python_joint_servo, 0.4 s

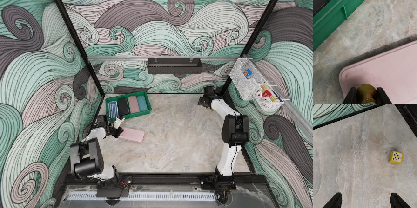R joints 1 115 92 -30 14 21, 523 -327 134, 58 -22 -78, -39 -92 -2, 61. L joints 16 85 42 -21 27 42, 323 318 69, 51 -33 -80, -54 -84 0, 27. Camera -128 50 895, 65 1 -76, 1 -100 -1
right.servo_j([0.019, 2.014, 1.604, -0.523, 0.247, 0.360])
right.gripper.move(0.061)
left.servo_j([0.282, 1.480, 0.726, -0.359, 0.472, 0.741])
left.gripper.move(0.027)

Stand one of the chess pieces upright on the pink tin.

right.servo_j([-0.067, 2.149, 1.763, -0.594, 0.313, 0.448])
right.gripper.move(0.060)
left.servo_j([0.273, 1.478, 0.728, -0.352, 0.463, 0.728])
left.gripper.move(0.000)
